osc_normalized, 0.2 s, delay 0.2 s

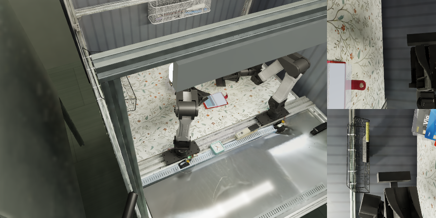R 251 -92 181, 32 95 -1, -2 -1 -100, 0. L 212 35 121, 31 -93 -19, -3 -21 98, 30. Camera -483 624 1173, 55 -24 -80, -40 -91 0

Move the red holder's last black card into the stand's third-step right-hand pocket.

[0.000, 0.000, 0.000, 0.000, 0.000, 0.000, 1.00, -0.023, -0.008, 0.011, -0.051, 0.108, 0.076, 0.02]
